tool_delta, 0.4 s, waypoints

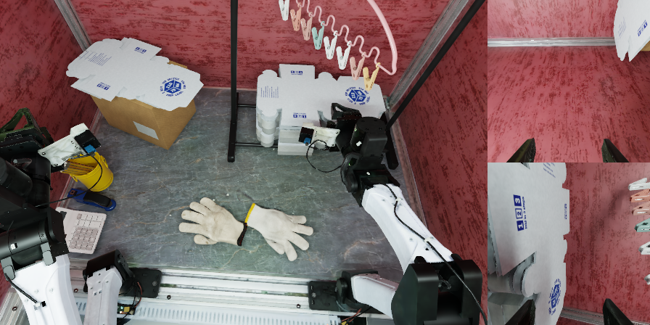R 249 591 492, -12 25 96, 0 -97 25, 53. L -405 442 343, -31 -1 95, -1 100 0, 54. Camera 853, 1 86 50, 100 -1 0

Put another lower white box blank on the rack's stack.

R562506499489490504501 L499499500500500500500
